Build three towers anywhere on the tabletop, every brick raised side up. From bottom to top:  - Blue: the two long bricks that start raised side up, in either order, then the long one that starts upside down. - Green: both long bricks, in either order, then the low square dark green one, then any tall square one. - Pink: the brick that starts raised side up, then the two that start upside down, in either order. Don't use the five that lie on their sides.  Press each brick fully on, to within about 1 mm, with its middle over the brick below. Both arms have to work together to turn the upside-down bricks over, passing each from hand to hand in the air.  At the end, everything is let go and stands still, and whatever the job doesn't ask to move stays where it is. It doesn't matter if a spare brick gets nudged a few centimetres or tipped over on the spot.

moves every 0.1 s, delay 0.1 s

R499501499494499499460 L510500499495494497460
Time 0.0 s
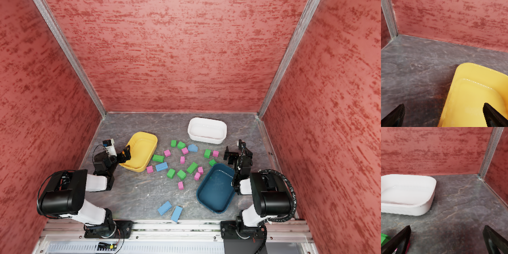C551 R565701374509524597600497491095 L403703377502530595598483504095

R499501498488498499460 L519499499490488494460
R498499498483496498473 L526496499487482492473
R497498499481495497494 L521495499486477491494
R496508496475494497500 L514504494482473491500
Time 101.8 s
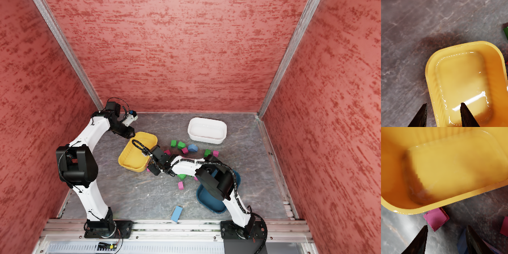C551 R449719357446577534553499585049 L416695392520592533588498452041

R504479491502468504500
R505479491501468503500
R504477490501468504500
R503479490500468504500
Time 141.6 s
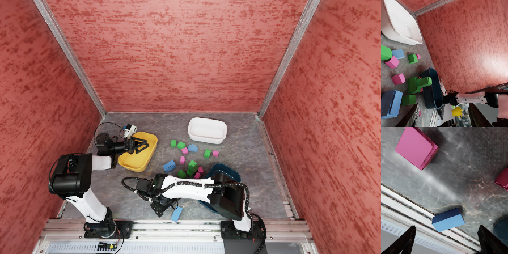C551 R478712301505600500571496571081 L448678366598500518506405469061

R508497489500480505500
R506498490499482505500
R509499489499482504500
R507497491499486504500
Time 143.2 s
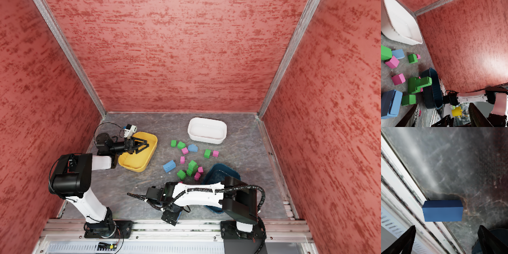C551 R486716296502600500539499592081 L448678366598500518506405469061

R499499497
hold
hold
hold
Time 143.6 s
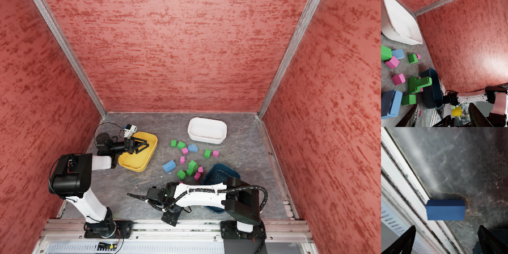C551 R486715295500600500539500592081 L448678366598500518506405469061

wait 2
R500508500
R500515500
R500520499
R498520500
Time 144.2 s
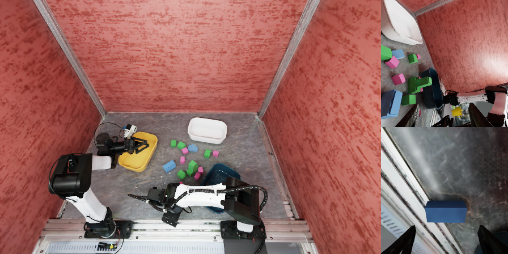C551 R486718295500600500538500592081 L448678366598500518506405469061

R497519500
R497519501
R499518500
R500516500
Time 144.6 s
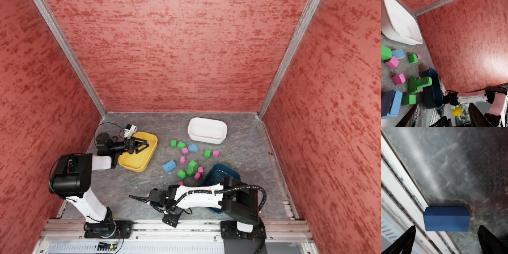C551 R486721295498600500538501592081 L448678366598500518506405469061

R500515500
R501516500
R501516500
R502514500
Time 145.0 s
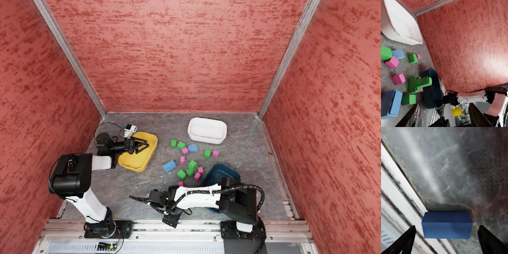C551 R485723295498600500538501592081 L448678366598500518506405469061

R501511500
R501509500
R502509500
R502509499
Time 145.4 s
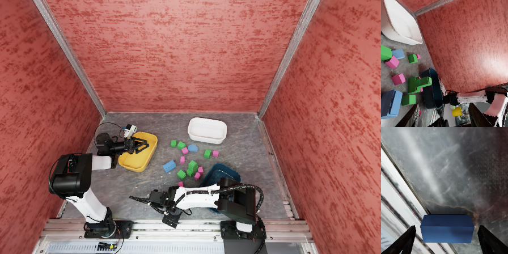C551 R485724295498600500538501592081 L448678366598500518506405469061

R503509499
R502508499
R501504500
hold
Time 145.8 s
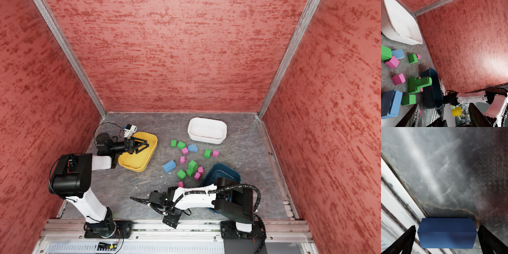C551 R485726295500600500538500592081 L448678366598500518506405469061

hold
hold
R500500500500501501460
R500500500500500501460
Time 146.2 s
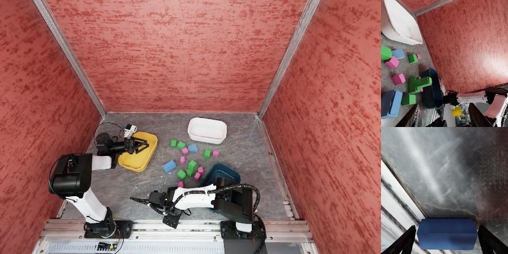C551 R485726295500600500538500592063 L448678366598500518506405469061

R501500500500500500460
R501500500500500500460
R501500500500500500460
hold
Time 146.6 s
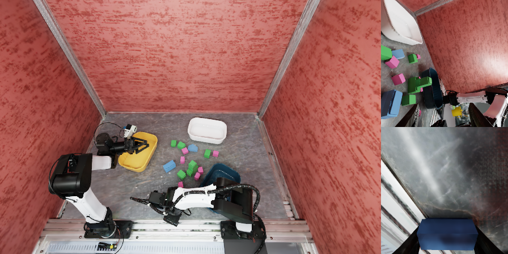C551 R485726295500600500538500592063 L448678366598500518506405469061

R501485500500500501490
R501470501501500502490
R501468501
R498463505504497510490
R497464509506494516490
R500465514509492520490
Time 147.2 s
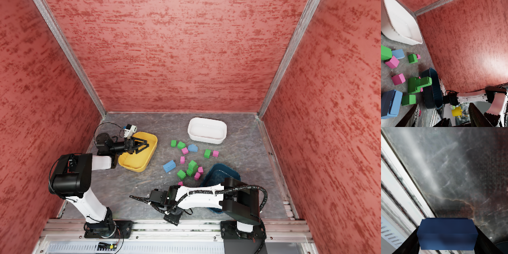C551 R486718295494600501537501593063 L448678366598500518506405469061

R499468518511490523490
R495470524512489524490
R492471526512489525490
R489471527513488526490
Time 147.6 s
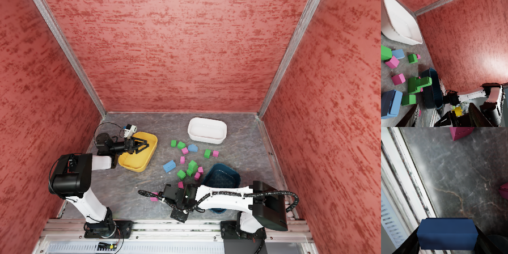C551 R489712298476597506530501595063 L448678366598500518506405469061

R489470527513488527490
R488469526513487528490
R486467526514486529490
R485465525514486530490
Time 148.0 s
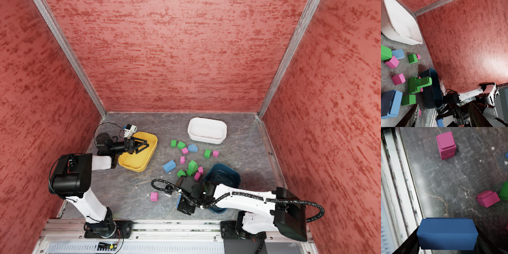C551 R491707306455589512523498597063 L448678366598500518506405469061

R485463524514485530490
R485461524515485531490 L506500492500501500500
R485460523516485531490 L512499483500502499500
R485459521516484531490 L520498472500504499500
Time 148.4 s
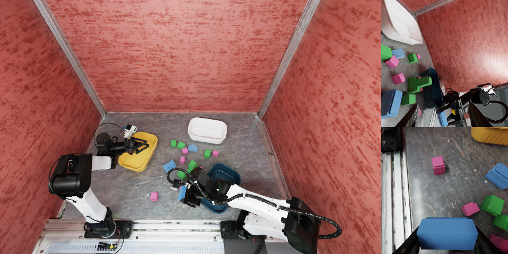C551 R492703313435575515517495598063 L448679365598501517506405470061

R485456521517484531490 L526496467502506499500
R485460515515487525490 L519494477503504500500
R486459514515487525490 L518494478503503500500
R488457515516486527490 L520496476503502500500
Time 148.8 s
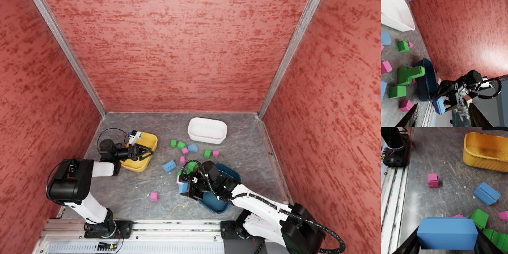C551 R492698319420559514510490599063 L455678354599500510503405469061

R492463515514489523490 L517500480
R492463515515489523490 L519501478500502500500
R492461514516487525490 L520501478500502500500
R494465513514490521490 L516501482
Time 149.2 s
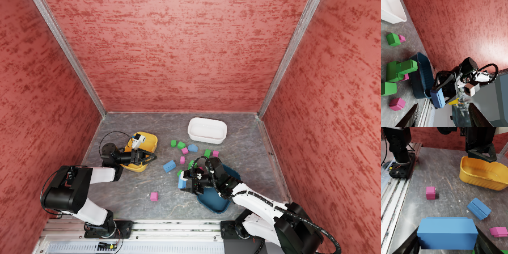C551 R491693324409540511505484599063 L462677345600500505501405467061

R495463513515489522490 L520500479500502500500
R495459513517488524490 L521501478500502500500
R497465512515491520490 L518502482
R497466511514491520490 L519502484500501500500
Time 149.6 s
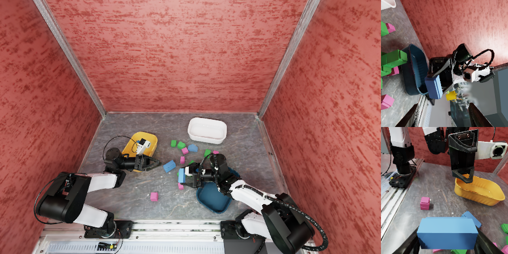C551 R491689328404526508503479598063 L468677337600500500499406467061

R496462510515491521490 L520502487500500500500
R492466511514492520490 L522503491
R488468508513493517490 L522502496
R490469503512495513490 L519501504
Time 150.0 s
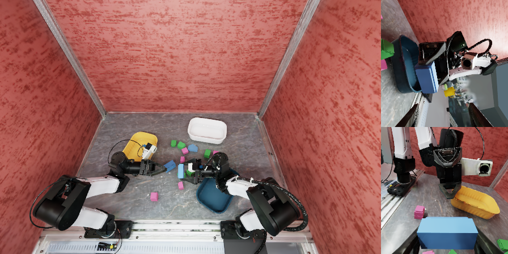C551 R489686332401511503500474597063 L475677331600499496498406467061

R494471502511497510490 L519501507501497500500
R496474502509498508490 L521501508
R497479503507499506490 L522501510
R497483503506499505490 L518500509501497500500
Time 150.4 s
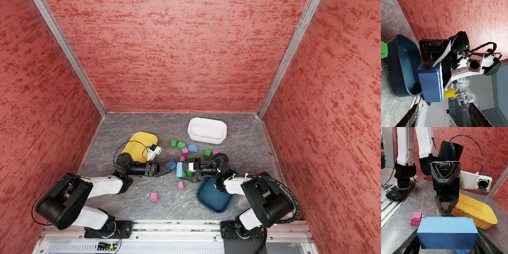C551 R488682332400504501500469595063 L480678330600500496498406467061

R497485504505500504490 L516499509501497500500
R497488504505500503490 L514499509501497500500
R498491503503500502490 L514500508
R499496502 L513501508
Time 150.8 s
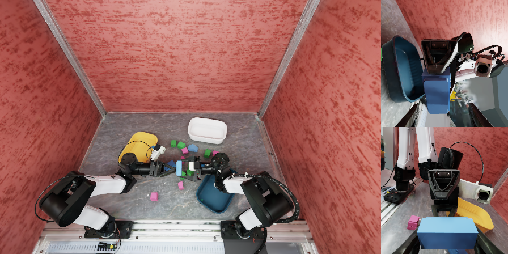C551 R487679333400501500500465594063 L485677330600500496498406467061

L511501507
L511500507
L511500507
L511500507
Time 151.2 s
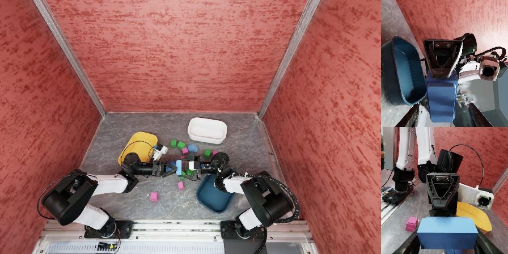C551 R487678333400500500500464593063 L487678330600500497499406467061

L508501507
L506500506
L504500506
L504500505
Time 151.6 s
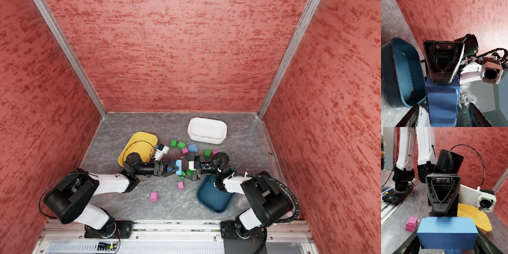C551 R487678333400500500500464593063 L489678330600500498499405467061

L504500505
L504499505
L504499504
L502500502
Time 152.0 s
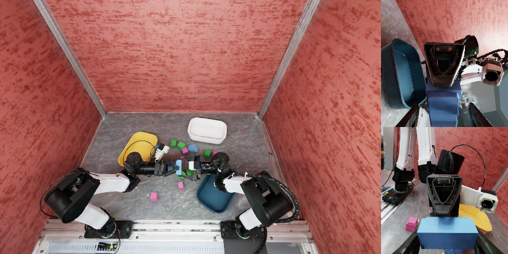C551 R487678333400500500500464593063 L489678331600500498499406467061

hold
hold
hold
hold
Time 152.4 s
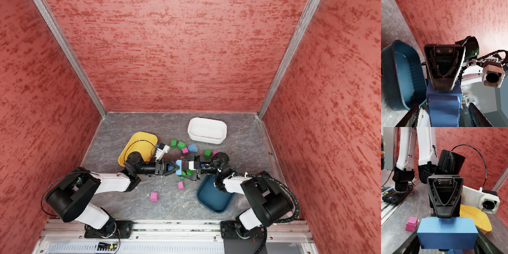C551 R487678333400500500500464593063 L490678332600500498500406466061

L500500500500500500460
L500500500500500500460
L500500500500500500460
L500500500500500500470
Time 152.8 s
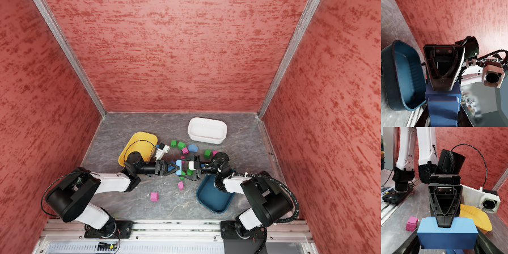C551 R487678333400500500500465594063 L490678332600500498500406466031

L500500500500500500470
L500500500500500500470
R500500500500500500521
R500500500500500500521
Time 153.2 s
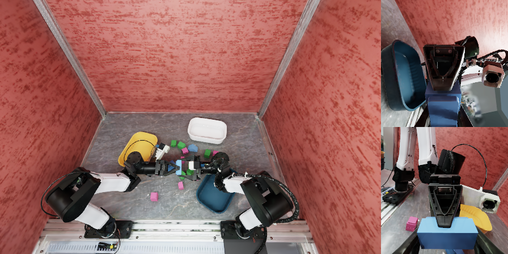C551 R487678333400500500500465594063 L490678332600500498500406466031

R500500500500500500520
hold
hold
hold
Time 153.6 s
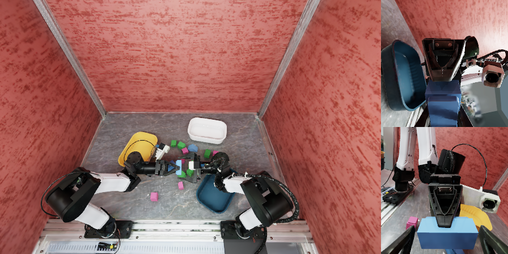C551 R487678333400500500500465594083 L490678332600500498500406466031

hold
R511500500 L490501500501501502490
R521500500 L479501501501501503490
R533500505498504500500 L478502502502502507490
R540500507497507501500 L481502500504504509490
R530499501497505501500 L490504495503506508490
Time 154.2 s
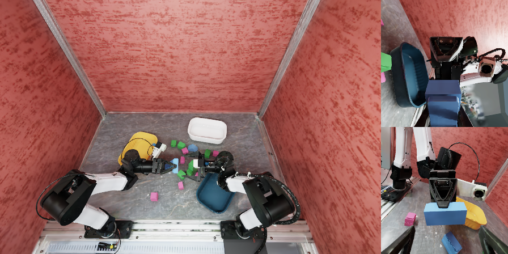C551 R495678337400500506506466594083 L485678334600505500505407464031

R527499506496506501478 L493507497502506510490
R528499511496508502478 L491510499501505511490
R524499510497508502488 L492506498501505509490
R526500513496509502500 L491506498502505509490
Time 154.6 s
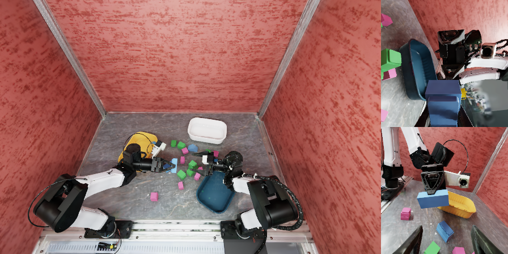C551 R504678343401500517516470594062 L483680336599515497512409461031

R526501516495509501500 L491509497502506511490
R523501514495508501500 L492507497501505509490
R524502517494509501500 L492507498502506510490
R525502521493510502500 L490511498501506512490
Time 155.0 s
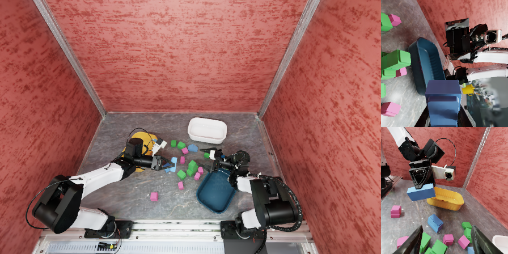C551 R511677348403499526525473593062 L482682337597524494520412457031

R522502518494508501500 L491510498500505510490
R521501518495508501500 L490515501501505514490
R521500518495508501500 L489521501501505518490
R521501519494509501500 L488522506502506523490
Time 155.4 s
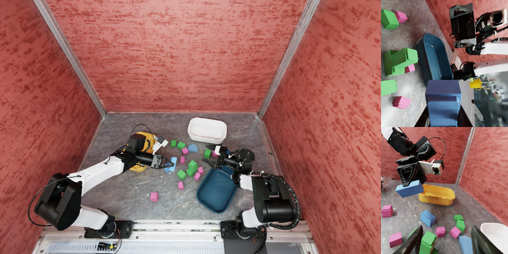C551 R518678353406500535534477591062 L481683339594534492526416452031

R519502517494508502500 L486523507503506525490
R511503510495505501500 L484526505503507527490
R507503506496503501500 L483528502502507528490
R503501502 L482527502502507528490
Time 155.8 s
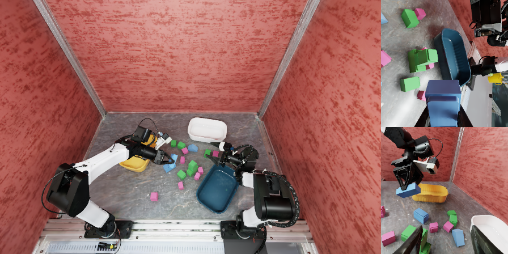C551 R523678358409500541540481590062 L480687345583555491541429444031

R503500502 L483526501502508528490
R503500502 L483525501503508528490
R503500502 L483524502503507528490
R502500501 L482523503503507528490
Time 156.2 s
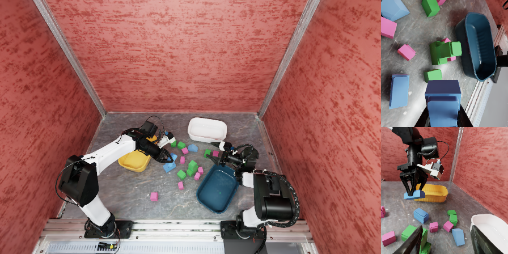C551 R523678358409501541540482590062 L477694350565575491553446435031

L482522504503506528490
L481522505503506528490
L481523504503506529490
L481523505503505529490
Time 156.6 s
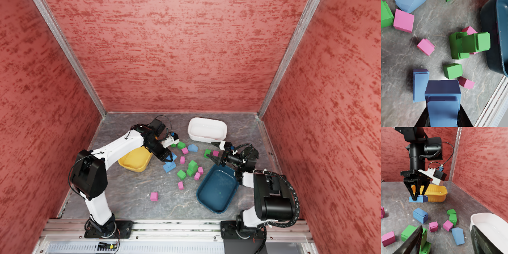C551 R524678358409501542541483589062 L475699354544590494559466427031

L481523505503505529490
L481522503503505529490
L481521501503504527490
L482516498501503522490
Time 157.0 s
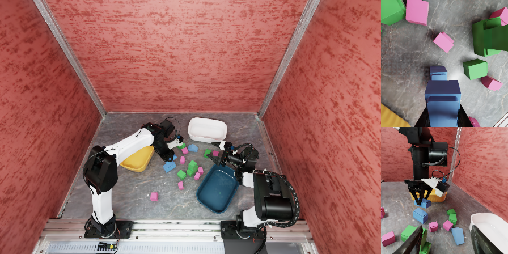C551 R524678359409501542542483589062 L473705358520598499560487421031

L484514495500501516490
L487511495499499511490
L490511493498499509490
L492513491497499507490
